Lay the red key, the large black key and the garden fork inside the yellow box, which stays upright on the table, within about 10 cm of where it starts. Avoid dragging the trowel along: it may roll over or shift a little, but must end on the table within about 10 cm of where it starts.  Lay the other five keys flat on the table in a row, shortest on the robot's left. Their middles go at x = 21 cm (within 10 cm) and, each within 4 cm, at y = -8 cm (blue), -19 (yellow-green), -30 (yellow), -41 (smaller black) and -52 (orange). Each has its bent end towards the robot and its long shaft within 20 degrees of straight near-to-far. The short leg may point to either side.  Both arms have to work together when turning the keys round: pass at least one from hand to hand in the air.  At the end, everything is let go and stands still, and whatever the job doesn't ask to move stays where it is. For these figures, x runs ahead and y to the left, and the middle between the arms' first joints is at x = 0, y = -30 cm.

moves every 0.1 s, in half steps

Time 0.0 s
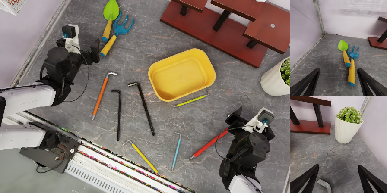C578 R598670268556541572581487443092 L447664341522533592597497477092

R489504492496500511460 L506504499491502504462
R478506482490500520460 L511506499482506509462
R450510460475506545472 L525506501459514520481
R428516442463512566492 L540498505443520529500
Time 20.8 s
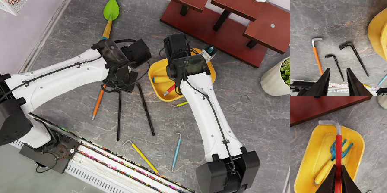C578 R542666305536589527563498422014 L482671295500600499596500471042

R499482503 L496500495
R498484501 L498500496
R498486501
R498492501
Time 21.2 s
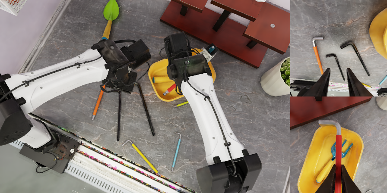C578 R542664305536589529563500422014 L481671295499600499596501471042

hold
hold
R500504500
R500504500
R500504500
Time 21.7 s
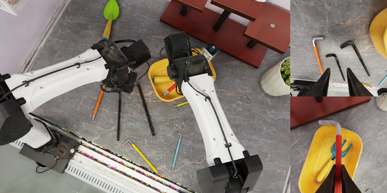C578 R542663305536589529563500422014 L481671295499600499596501471042

R500504500
R500506500
R500506500
R500504500
R500506500
R500504500
R496508502 L483506502
R493512503 L466512503
R491528504 L421522502
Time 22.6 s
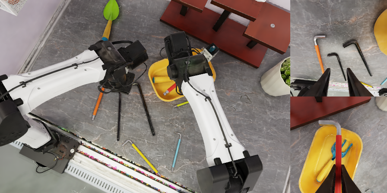C578 R542663305535589529563500422014 L477672294498600498596501472042

R487546504497502499490 L389528509
R487574504 L390534511
R490602503 L411540514503506496500
R496614497495502498490 L460536513503510496500
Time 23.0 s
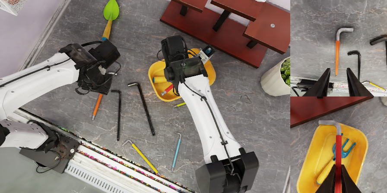C578 R541669305535589529563500423014 L459676294497600497597502476042

R500606500 L487528511503510496500
R500584504 L505516511505510496500
R499572507 L504512509503506496500
R500570504 L500510504
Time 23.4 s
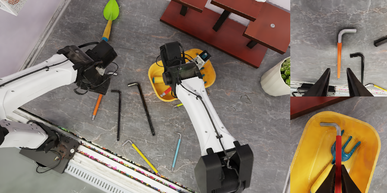C578 R540676305535589530563501422014 L458678295499600498596501473042

R500564500 L499508503
R501548497496502497516 L498508501
R503538496496502497516 L498508501
R502536495496502497514 L498508501
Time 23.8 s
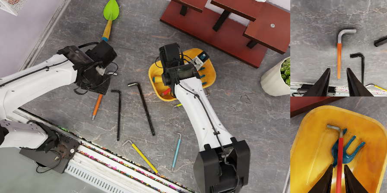C578 R540678307535588531563502422028 L458679295499600498596501472042

R502536490493502499500 L500506500
R503538488492502497500 L500504500
R503538488492502497500
R503498488492502497516
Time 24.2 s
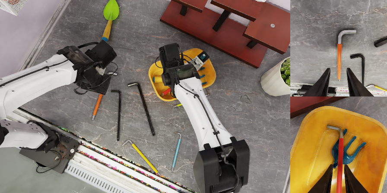C578 R541679307536588531562502422032 L458679296499600499596500472042

R501454488493500499516
R500414491496500500508
R500388496
R500406491
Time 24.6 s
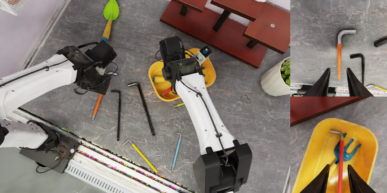C578 R540670308536588531562502422044 L458679295499600499596500472042

R503432483
R503460479493500499500
R502474481
R501474488
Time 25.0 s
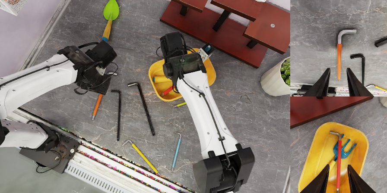C578 R541666307536589528562499422044 L458679295499600498596500472042

R499476494
R500476496
R499476498
R499480498
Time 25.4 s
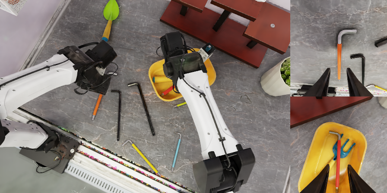C578 R541665306536589527562498422044 L458679295499600498596500472042

R499484498
R499486498
R498486501
R498488501
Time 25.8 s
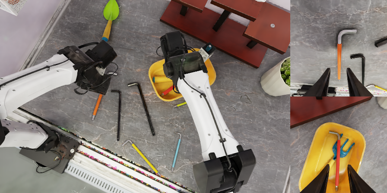C578 R541664306536589527562499422044 L458679295499600498596500472042

R498492501
hold
hold
R500504500
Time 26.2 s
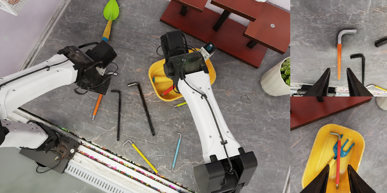C578 R541663306536589528562500422044 L458679295499600498596500472042

R500506500
R500506500
R500504500
R500504500
R500504500
R500504500
R500504500
R500504500
R500504500
R500504500
R500504500 L501510497
R500504500 L501522493
R500504500 L501530488
R500504500 L504534489
R500504500 L507532497
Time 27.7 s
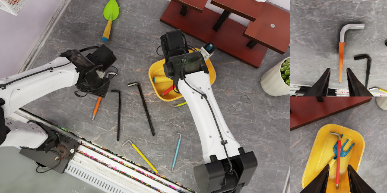C578 R541663306536589528562500422044 L456684293497600496596501472042

R500504500 L511532504
L512534506
L512534506
R500504500 L512522506
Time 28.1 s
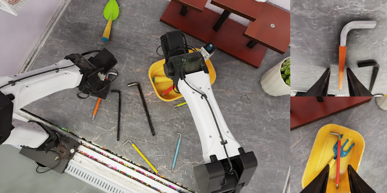C578 R541663306536589528562500422044 L456689293497600496596501472042

L512510506
L512504506
L512504506
L512504506
L512504506
L512504506
L512504506
L512504506
L512504506
L512504506505500497460
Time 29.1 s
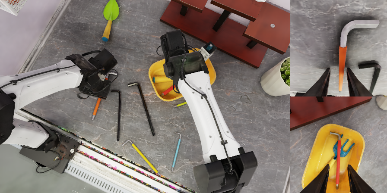C578 R541663306536589528562500422044 L457689293498600496596501472030

L512504506505500497460
L508504503504500498481
L506504504504500498490
L506504504504500498490
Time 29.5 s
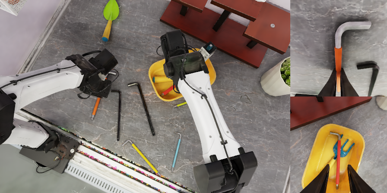C578 R540663306536589528562500422044 L457689293498600497596501472011

L506504504504500498490
R496482491506502513500 L506460504
R490460485511504523500 L508416503503502496490
R478454464529506555500 L521382497508518485490
R465434455551510582500 L531360492513532472490
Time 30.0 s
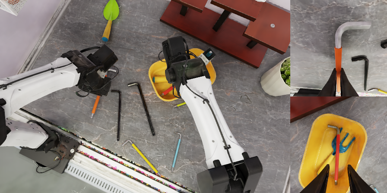C578 R539666299525593527561507421044 L459680294501600500595499469011

R458426449567506603500 L542380471519558456490
R446420470580502615500 L548410457520576448490
R431424486585490617500 L557438453529592444490
R423426488586478614500 L567452455535598439490
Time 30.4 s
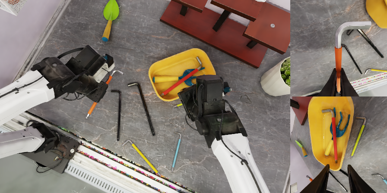C578 R536664284482584551540553425044 L464669288525597505578483440011

R421416487587464607500 L578452463547602435490
R422402482591452598500 L587444469557604428490
R424388476593440586500 L593436471568604425490
R429382463596432576500 L597428471574604422490
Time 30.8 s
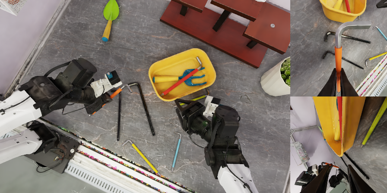C578 R528664276442548565514585449044 L471667281553585505537482409011

R433380452596424561500 L600422472584604422490
R438390441591420547500 L600416472590602419490
R450402442579430531500 L596412469597598416490
R462410445570442517500 L595404468603596413490
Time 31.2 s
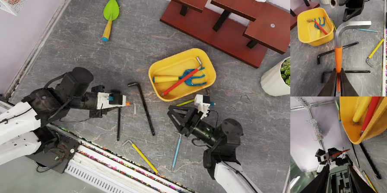C578 R521658271416512553500598478044 L481665276577564499490510401011

R475422457556460506500 L594396466610592410490
R485440469540474501500 L592392465615590407490
R492460479526484499500 L586392463619586405490
R498472486518490500500 L580392459621582402490
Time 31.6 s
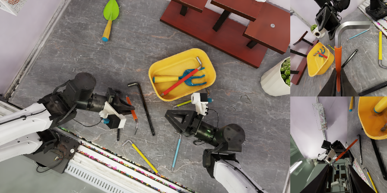C578 R518652268410503544499600492044 L493661271591539485464556426011

R499476489515494499500 L576388455625576396490
R501478493515496499500 L570388451628572392490
R501484493511496499500 L554402456614560401490
R500488496508498498500 L542416462601548410490
